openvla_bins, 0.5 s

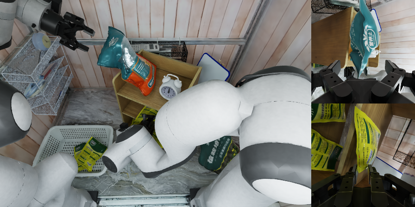R -11 82 808, 42 -35 84, -11 -94 -33, 19. L -254 -238 641, 84 35 43, 54 -39 -75, 85. Camera 890, 0 -63 -78

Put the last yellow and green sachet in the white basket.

124 138 122 129 130 128 1 128 128 128 128 128 128 255
